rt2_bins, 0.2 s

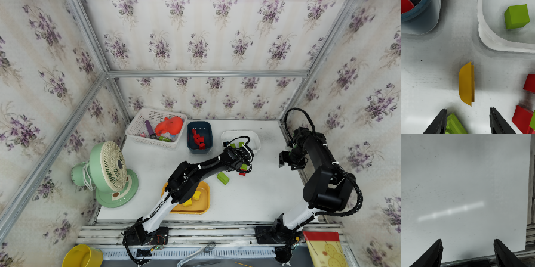R 289 -396 127, -1 0 -100, -27 -96 1, 57. L 338 -90 77, 50 5 -86, 12 -99 1, 45. Camera -123 64 889, 64 -1 -77, -1 -100 1

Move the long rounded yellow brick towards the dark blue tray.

0 128 128 128 128 128 128 91 128 128 127 128 128 128 128
